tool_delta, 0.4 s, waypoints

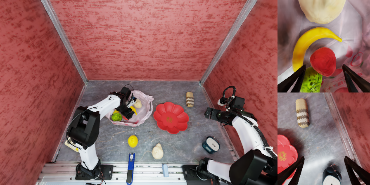R 493 655 339, 16 88 45, 94 0 -34, 96. L -87 738 403, 12 98 13, 76 -1 -65, 91. Camera 798, 1 77 63, 100 -1 0

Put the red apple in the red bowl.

L502498526501503500499
